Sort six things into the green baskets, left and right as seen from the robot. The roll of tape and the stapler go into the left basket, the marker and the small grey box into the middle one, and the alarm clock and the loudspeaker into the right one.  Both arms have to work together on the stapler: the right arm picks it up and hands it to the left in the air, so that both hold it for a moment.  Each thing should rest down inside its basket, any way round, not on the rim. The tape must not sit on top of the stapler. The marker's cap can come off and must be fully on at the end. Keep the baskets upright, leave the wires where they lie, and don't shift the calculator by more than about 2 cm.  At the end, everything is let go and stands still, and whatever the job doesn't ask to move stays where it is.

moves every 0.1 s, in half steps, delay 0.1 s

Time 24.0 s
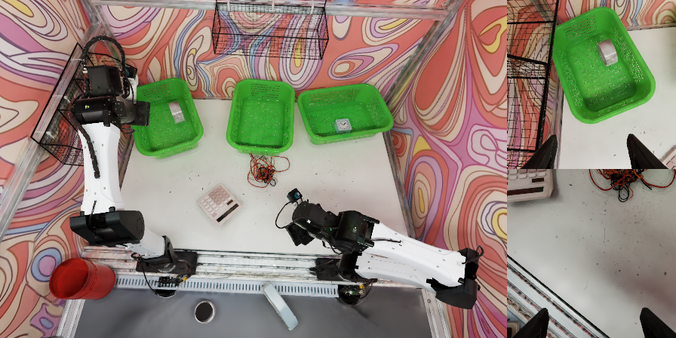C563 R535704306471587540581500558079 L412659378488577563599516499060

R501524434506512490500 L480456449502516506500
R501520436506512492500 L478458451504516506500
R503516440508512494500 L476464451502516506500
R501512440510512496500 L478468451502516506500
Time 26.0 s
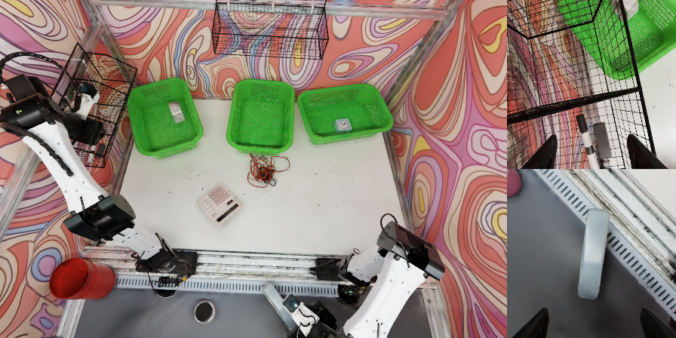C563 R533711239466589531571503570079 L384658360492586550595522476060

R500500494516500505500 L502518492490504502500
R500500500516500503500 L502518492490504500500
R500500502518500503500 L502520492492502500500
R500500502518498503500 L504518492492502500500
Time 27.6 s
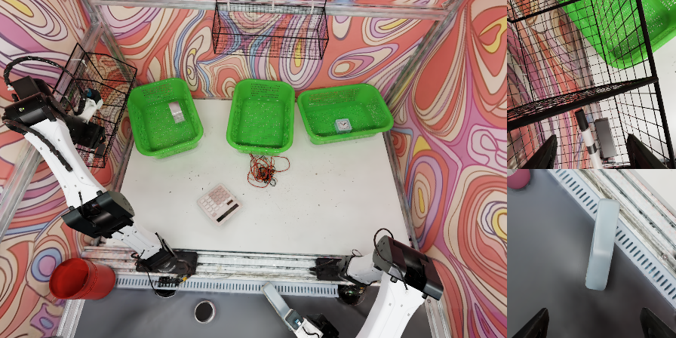C563 R533712234464586536570499571079 L383663359491590542594522473060

L504492498
L504492498
L504494498
L502496500
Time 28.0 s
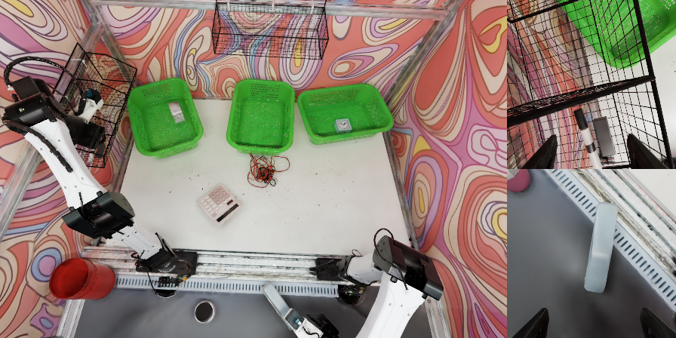C563 R533712234464586537570499571079 L383663359491590542594522473060

hold
hold
hold
hold
R498530502498508498500 L500514498496488502467
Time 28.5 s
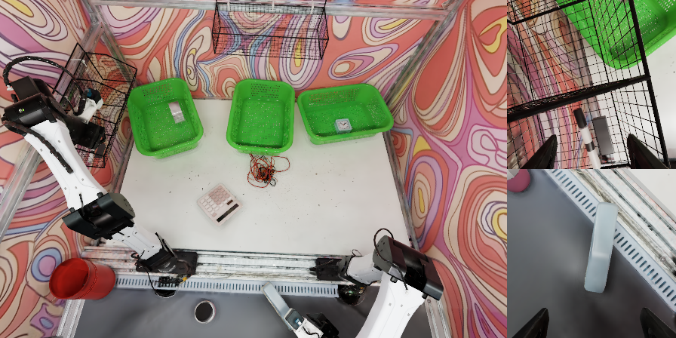C563 R533712234464586537570499571079 L383662359491590543594522473060

R496560504498516498500 L500528494490476502467
R498562504498514498500 L498526494490476504482
R500574508498518498500 L488522495490470506500
R500578506494520500500 L482522493490466506500
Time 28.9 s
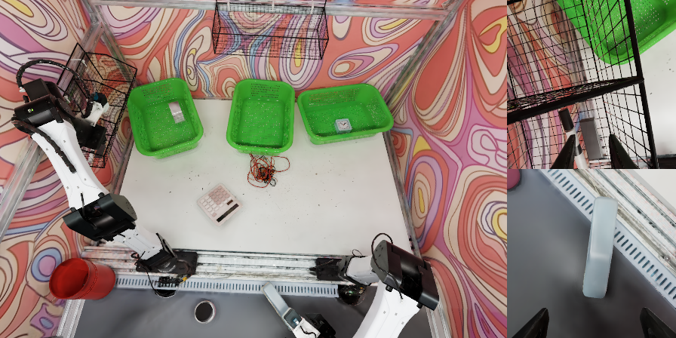C563 R533718235466585540573498568079 L386667358491592538595520476028

R498586508494520500500 L482524493490468506500
R496584510496516500500 L482522495494472506500
R496568506494512500500 L480514497496478506500
R496554504492508500500 L480508499500482508500
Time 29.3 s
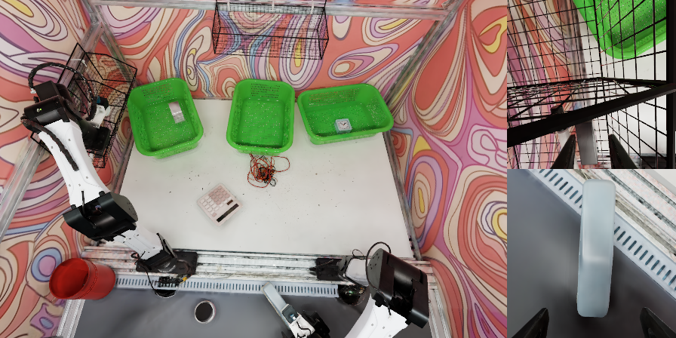C563 R532729237468584543578497563079 L385671357487594531597518485028

R496546506492506500500 L482504503502488508500
R498544508494504498500 L484506503502490506500
R500540508 L486504505502492506500
R500536508 L486502505502492506500
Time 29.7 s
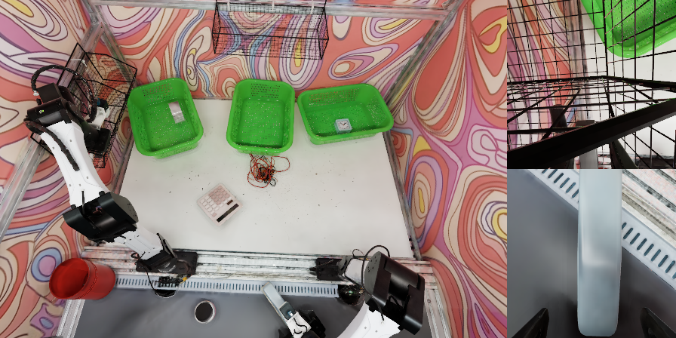C563 R530734237468585542580500560079 L385673357485594530598519489028

R502532508 L486504505502492506500
R502532510 L486504505502492506500
R505532512 L486506505502494506500
R505528512 L486506505502494506500
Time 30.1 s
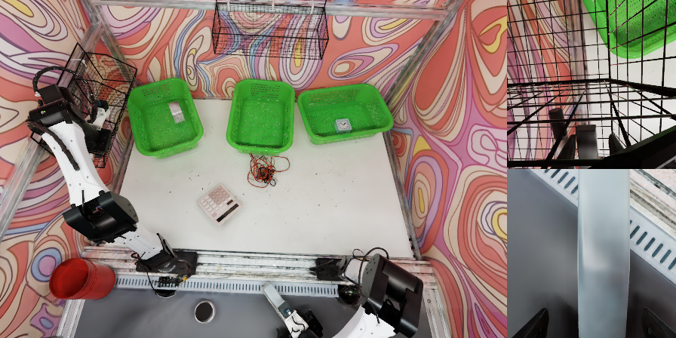C563 R529737238468585541580501560079 L384675357485594530598519489027

R506522510 L488502505502494506500
R506516508 L488502503500494504500
R508514508 L490502500498494504500
R510514510 L490502500498494504500
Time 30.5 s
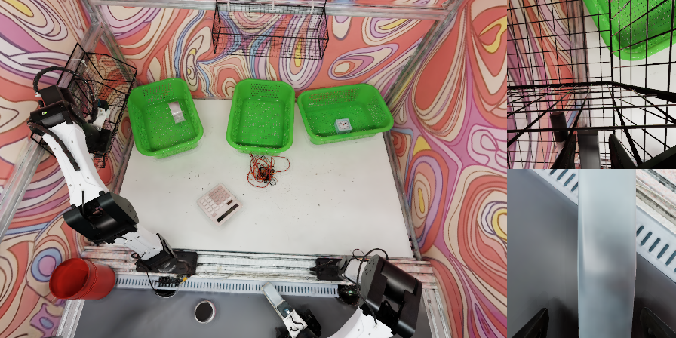C563 R529739238468585541580501560079 L384675358484594531597520490027

R510514510 L490502500498494504500
R508512508 L490502500498494504500
R506508504 L490502500500494504500
R504504500 L492502500
